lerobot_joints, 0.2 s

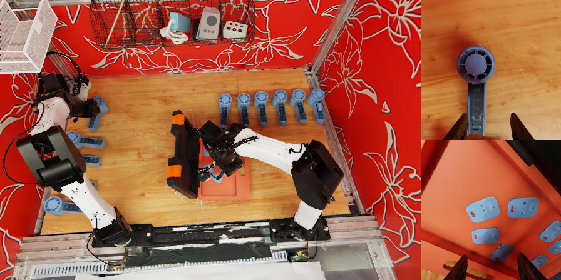R joints 49 103 74 -57 1 -79, 225 -54 62, 6 2 -100, 79 61 6, 54. L joints 23 114 91 -39 13 27, 461 459 104, 51 -3 -86, -10 -99 -2, 48. Camera -103 5 888, 47 -1 -88, -3 -100 0
{"right_j1.pos": 49.1, "right_j2.pos": 103.0, "right_j3.pos": 73.5, "right_j4.pos": -56.9, "right_j5.pos": 1.0, "right_j6.pos": -79.1, "right_grip.pos": 57, "left_j1.pos": 23.0, "left_j2.pos": 113.9, "left_j3.pos": 90.6, "left_j4.pos": -39.3, "left_j5.pos": 12.6, "left_j6.pos": 26.6, "left_grip.pos": 50}

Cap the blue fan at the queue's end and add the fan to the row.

{"right_j1.pos": 48.6, "right_j2.pos": 105.0, "right_j3.pos": 73.7, "right_j4.pos": -58.2, "right_j5.pos": -0.2, "right_j6.pos": -79.5, "right_grip.pos": 57, "left_j1.pos": 25.4, "left_j2.pos": 115.9, "left_j3.pos": 91.7, "left_j4.pos": -37.0, "left_j5.pos": 16.0, "left_j6.pos": 28.2, "left_grip.pos": 50}
